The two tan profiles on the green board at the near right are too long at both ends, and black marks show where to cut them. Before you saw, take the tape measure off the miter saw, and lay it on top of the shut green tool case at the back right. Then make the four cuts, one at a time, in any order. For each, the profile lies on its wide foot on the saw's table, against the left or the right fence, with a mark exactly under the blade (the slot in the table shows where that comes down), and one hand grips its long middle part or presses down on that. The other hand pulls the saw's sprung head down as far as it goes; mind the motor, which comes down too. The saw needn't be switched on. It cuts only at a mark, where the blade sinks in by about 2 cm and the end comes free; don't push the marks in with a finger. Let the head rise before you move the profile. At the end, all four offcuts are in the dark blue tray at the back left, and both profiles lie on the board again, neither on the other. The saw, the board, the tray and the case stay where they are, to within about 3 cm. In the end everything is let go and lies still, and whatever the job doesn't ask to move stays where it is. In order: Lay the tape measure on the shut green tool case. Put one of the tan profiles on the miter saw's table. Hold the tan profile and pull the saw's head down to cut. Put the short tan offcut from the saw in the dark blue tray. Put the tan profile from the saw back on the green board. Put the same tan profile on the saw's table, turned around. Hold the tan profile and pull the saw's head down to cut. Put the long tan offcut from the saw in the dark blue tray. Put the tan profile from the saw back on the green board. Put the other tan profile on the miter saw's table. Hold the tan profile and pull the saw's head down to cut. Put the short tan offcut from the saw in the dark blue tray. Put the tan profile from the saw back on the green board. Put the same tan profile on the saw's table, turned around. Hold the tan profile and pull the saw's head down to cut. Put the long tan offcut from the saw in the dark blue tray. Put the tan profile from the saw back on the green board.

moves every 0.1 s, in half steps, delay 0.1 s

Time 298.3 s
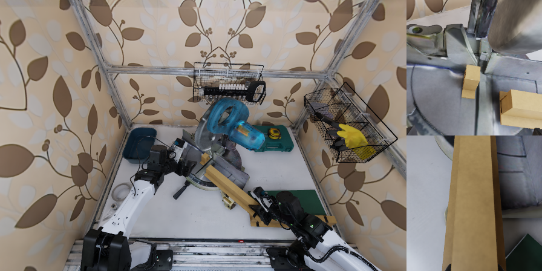C550 R557700321444563553568499573030 L487676363561548563577483439091

L495526523502494497500
L494526520
L494520517
L495514516
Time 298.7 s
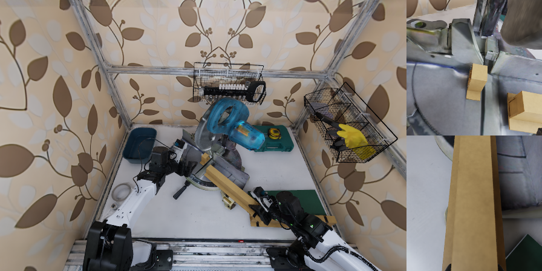C550 R557700322444563554568499573030 L487681366560548564578482440094

L494514513501496498500
L495514511
L494516510
L494516510
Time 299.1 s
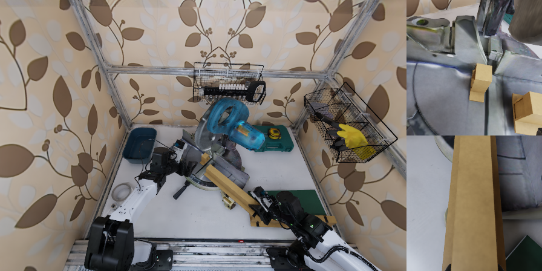C550 R557700322444563554568499573030 L487684367560548564579481441094

L495510508
L494504506
L495500504
L495502504
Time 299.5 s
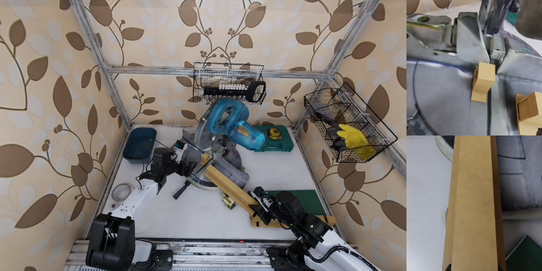C550 R557700322444563554568499573030 L487685368560547565579481441094

L493502503
L493502503
L496502502
hold
